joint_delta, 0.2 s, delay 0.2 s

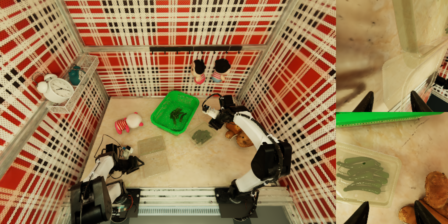R joints 8 93 79 -52 -5 -44, 381 -234 160, 38 16 -91, 75 -63 21, 64. L joints 16 65 22 -48 44 -1, 151 222 43, 17 -69 -71, 20 -68 71, 52. Camera -112 50 871, 63 0 -78, 0 -100 -1

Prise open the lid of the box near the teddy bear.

R500500500500500500499 L542500529445522556501
